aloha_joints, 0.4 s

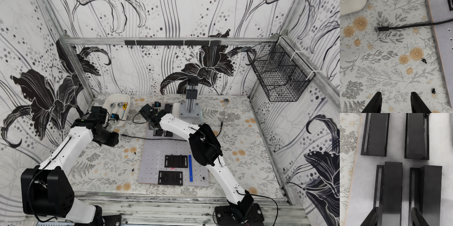R joints 42 139 121 -46 26 40, 473 19 74, 59 -7 -81, -8 -100 2, 39. L joints -8 88 70 -54 6 14, 334 249 146, 32 -12 -94, -37 -93 -1, 38. Camera -128 -11 869, 65 -3 -76, -7 -100 -2
[-0.132, 1.533, 1.230, -0.939, 0.099, 0.246, 0.42, 0.727, 2.432, 2.108, -0.803, 0.458, 0.703, 0.42]

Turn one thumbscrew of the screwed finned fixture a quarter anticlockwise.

[-0.132, 1.533, 1.230, -0.939, 0.099, 0.246, 0.42, 0.753, 2.233, 1.906, -0.848, 0.261, 0.531, 0.42]
